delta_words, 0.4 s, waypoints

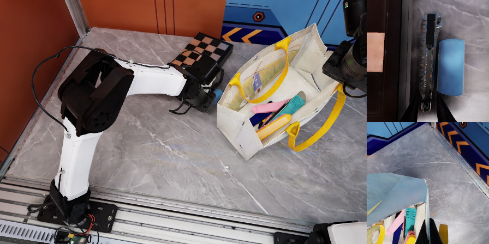R 369 406 398, 39 79 48, 73 5 -68, 4. L 62 663 527, 24 87 43, 86 1 -51, 26. Camera 687, 0 83 56, 100 0 0

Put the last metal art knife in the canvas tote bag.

R right 0 tipaway 0 close 4 L left 2 down 6 near 2 tipnear 1 close 1
